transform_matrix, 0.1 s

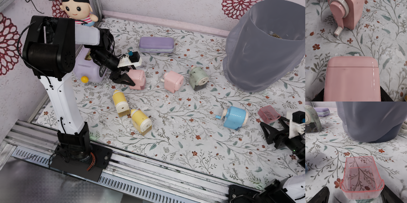R 296 -335 21, 77 56 -30, 58 -82 -3, 75. L 337 230 51, 6 -71 -70, -99 -10 2, 55. Camera -134 -5 695, 50 16 -85, 28 -96 -2
right matrix: 0.264 0.577 0.773 0.296 0.152 -0.816 0.557 -0.335 0.953 -0.030 -0.303 0.021; gripper: 0.075
left matrix: 0.087 -0.995 0.056 0.337 -0.700 -0.101 -0.707 0.230 0.709 0.022 -0.705 0.051; gripper: 0.055

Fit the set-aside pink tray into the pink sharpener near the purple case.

right matrix: 0.269 0.545 0.794 0.302 0.172 -0.839 0.517 -0.342 0.948 -0.002 -0.319 0.020
left matrix: 0.080 -0.995 0.061 0.339 -0.712 -0.099 -0.695 0.231 0.697 0.012 -0.717 0.044; gripper: 0.030
